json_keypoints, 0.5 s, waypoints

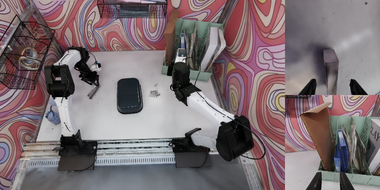R 376 -237 275, 97 -14 -18, -15 -99 1, 28. L 397 263 58, -18 -22 -96, -41 -87 28, 55. Camera -187 -44 882, 51 -1 -86, -3 -100 -1
{"right": {"points": [258.8, -219.8, 296.9, 379.0, -213.5, 274.9, 372.1, -260.8, 275.1]}, "left": {"points": [418.3, 288.9, 172.6, 381.3, 230.0, 67.9, 412.4, 295.0, 47.2]}}

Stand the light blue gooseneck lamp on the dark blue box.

{"right": {"points": [258.9, -219.9, 296.9, 379.0, -213.2, 274.7, 372.1, -260.9, 275.0]}, "left": {"points": [265.9, 331.6, 334.1, 254.4, 279.1, 220.2, 302.0, 338.5, 213.7]}}
